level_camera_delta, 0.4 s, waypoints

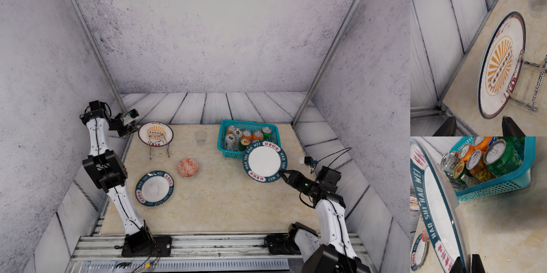R 348 702 401, -48 44 76, 69 72 2, 6. L -376 638 649, 46 66 60, 47 39 -79, 44. Camera 875, -1 75 67, 100 1 0

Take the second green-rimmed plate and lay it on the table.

R557540430484539532494 L501500500500500499499
